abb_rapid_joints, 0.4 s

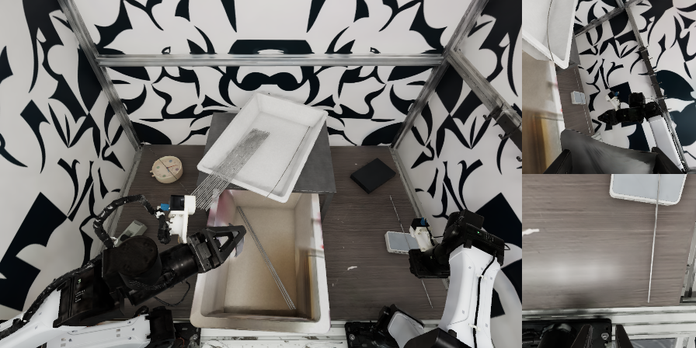R joints -33 59 56 -80 -3 -34, 141 -389 161, 13 -3 -99, 0 -100 3, 20. L joints -71 38 63 -34 -16 -66, 125 94 408, 56 -81 -18, -26 -38 89, 61. Camera -106 48 903, 61 -1 -79, 0 -100 1
T_ROB_R: MoveAbsJ [-33.5,59.4,56.0,-79.8,-2.7,-33.8], vmax, fine, tool0;
T_ROB_R: g_MoveTo 19.6;
T_ROB_L: MoveAbsJ [-71.4,38.0,63.1,-33.9,-15.8,-65.9], vmax, fine, tool0;
T_ROB_L: g_MoveTo 60.8;

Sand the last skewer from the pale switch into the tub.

T_ROB_R: MoveAbsJ [-54.0,60.9,50.8,-74.1,-7.8,-54.4], vmax, fine, tool0;
T_ROB_R: g_MoveTo 20.5;
T_ROB_L: g_MoveTo 56.8;
